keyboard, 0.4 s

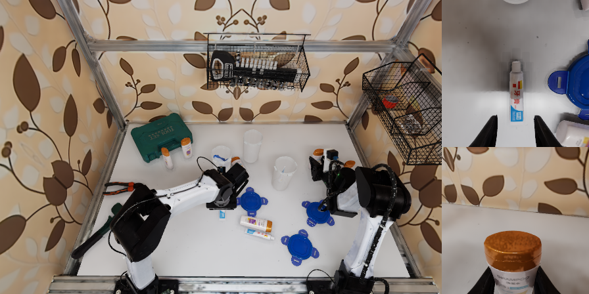R 390 821 596, -21 13 97, 98 1 21, 41. L -5 827 399, 1 96 26, 100 -1 0, 39. Camera 887, -1 78 63, 100 1 0

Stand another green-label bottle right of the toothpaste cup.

R> f6 x6 L> x1
